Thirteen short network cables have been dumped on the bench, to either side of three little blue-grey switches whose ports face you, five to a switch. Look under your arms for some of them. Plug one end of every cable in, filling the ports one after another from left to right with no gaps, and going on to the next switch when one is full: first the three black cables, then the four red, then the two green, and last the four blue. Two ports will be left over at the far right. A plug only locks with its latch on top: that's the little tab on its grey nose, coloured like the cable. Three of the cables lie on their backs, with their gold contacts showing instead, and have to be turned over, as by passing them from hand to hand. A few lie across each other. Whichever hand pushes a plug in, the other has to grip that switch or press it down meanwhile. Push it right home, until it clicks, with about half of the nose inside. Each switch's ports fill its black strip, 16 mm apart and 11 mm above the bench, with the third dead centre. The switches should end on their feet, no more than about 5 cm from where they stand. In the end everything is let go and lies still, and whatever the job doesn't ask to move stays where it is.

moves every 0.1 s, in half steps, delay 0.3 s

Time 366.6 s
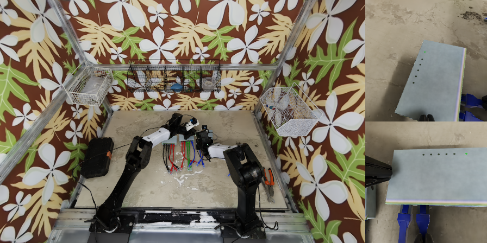C549 R531714386505572569600499494005 L523710402588545514518496402000

R507542438482502501496 L493510492494502501500
R512532439486502499496 L496504498
R520522428486502497496 L496504498
R525512422487504494496
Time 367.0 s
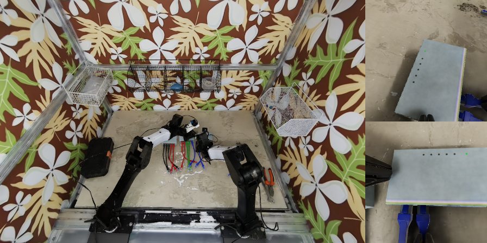C549 R530717384503573568600502494005 L523713399587549511517491402000

R527504421489504493496 L497502507
R524508420488504491496 L495498515
R523558407470498485496 L495498515504496500500
R525612398453494479496 L495498515504496500500
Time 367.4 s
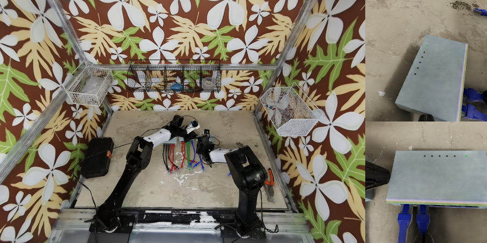C549 R532713382504569572599506489005 L523714396587549507514487402000

R526636400443492476496 L495496515504496500500
R523636402443492476496 L495496515504496500500
R522632405444490477496 L495496515504496500500
R521632403444490477496 L495496515504496500500
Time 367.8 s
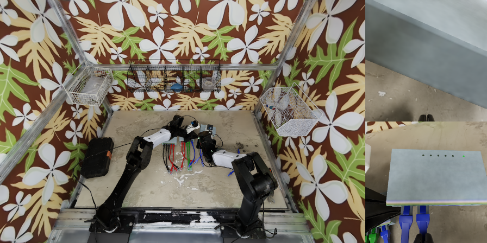C549 R532700383504557582598513486005 L523714396587549507514487402000

R521632403444490477496 L495496515504496500500
R518624410446490476496 L495496515504496500500
R518604421453490479496 L495496515504496500500
R518582436459494482496 L495496515504496500500
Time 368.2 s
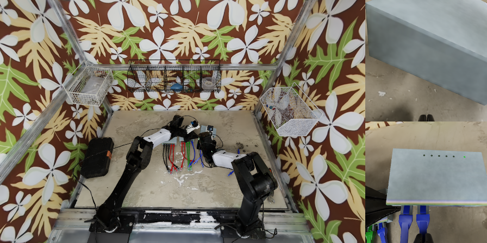C549 R533702381504559581598512486005 L523714396587549507514487402000

R520562448467496485496 L495496515504496500500
R517548457473496486496 L495496515504496500500
R516546460474496488496 L495496515504496500500
R516546460474496488496 L495496515504496500500
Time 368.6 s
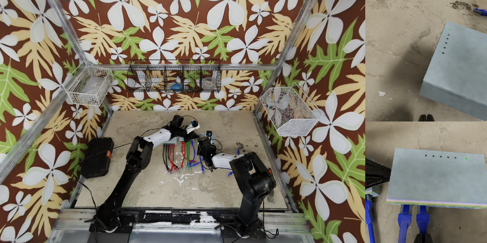C549 R533710376505567574599507487005 L523714396587549507514487402000

R516546460474496488496 L495496515504496500500
R517544462476498487496 L495496515504496500500
R515538467478498490496 L495496515504496500500
R514530473483500491496 L495496515504496500500
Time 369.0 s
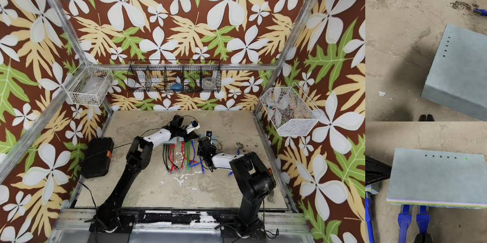C549 R533711375504568573599507488005 L523714396587549507514487402000

R511520479487500494496 L495496515504496500500
R509512488492500495496 L495496515504496500500
R504504495 L495496515504496500500
L495496515504496500500
